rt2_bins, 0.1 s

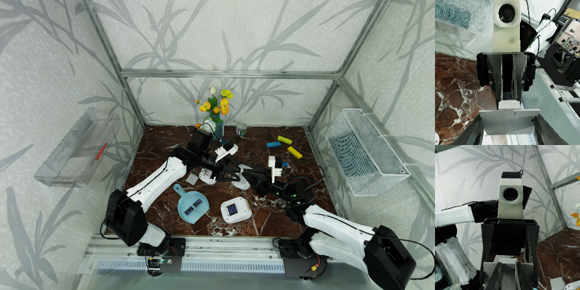R 196 -38 318, 32 90 28, 89 -19 -40, 16. L 197 -10 308, -33 -92 -21, -87 22 43, 53. Camera -131 60 892, 62 1 -78, 1 -100 0

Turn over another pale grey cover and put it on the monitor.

0 145 134 113 101 129 127 255 128 134 120 144 127 134 131
